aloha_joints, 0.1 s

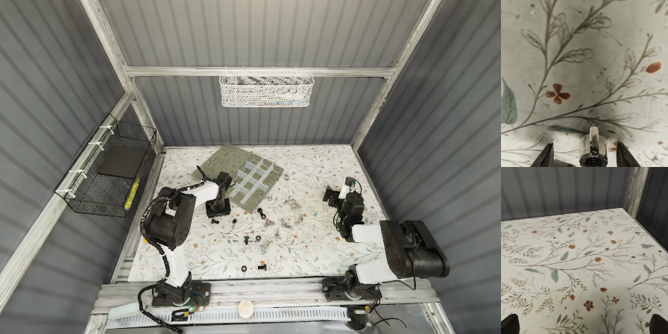R joints -2 84 16 52 11 4, 368 -343 118, 93 -20 -29, -22 -98 -1, 94. L joints -21 108 65 -45 -3 -32, 310 193 15, 4 3 -100, 19 -98 -3, 47. Camera -118 68 880, 63 -2 -77, -3 -100 0
[-0.367, 1.892, 1.133, -0.780, -0.046, -0.560, 0.50, -0.032, 1.471, 0.277, 0.902, 0.184, 0.062, 1.00]

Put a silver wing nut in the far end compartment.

[-0.372, 1.901, 1.141, -0.760, -0.047, -0.565, 0.48, -0.032, 1.471, 0.277, 0.902, 0.184, 0.062, 1.00]
